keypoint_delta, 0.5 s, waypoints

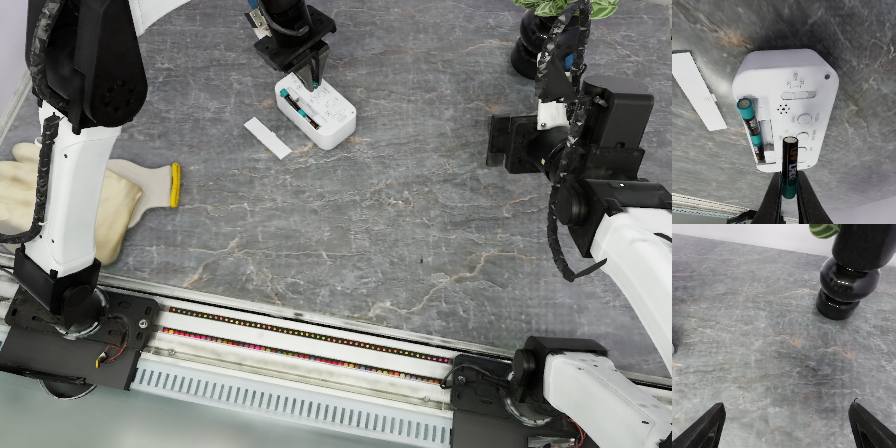R 250 565 394, -5 58 81, 100 0 7, 91. L -41 615 505, 23 97 -11, 76 -10 64, 9. Camera 710, 0 92 40, 100 1 0

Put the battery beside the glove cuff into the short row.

R500501501505498500496498500 L502515499493500476507496488
